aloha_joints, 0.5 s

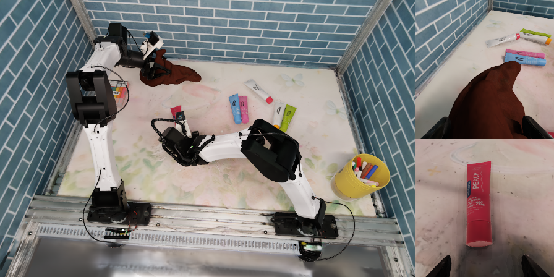R joints 66 127 80 -5 38 37, 300 125 29, 75 19 -63, 26 -96 2, 69. L joints 6 131 116 -51 61 61, 522 211 177, 29 -85 -43, -94 -33 3, 70. Camera -180 18 830, 51 2 -86, 6 -100 2
[0.110, 2.290, 2.026, -0.883, 1.072, 1.067, 0.75, 1.151, 2.217, 1.388, -0.094, 0.667, 0.651, 0.74]

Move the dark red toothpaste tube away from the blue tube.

[0.110, 2.290, 2.026, -0.883, 1.072, 1.067, 0.34, 1.088, 2.350, 1.540, -0.053, 0.608, 0.556, 0.75]
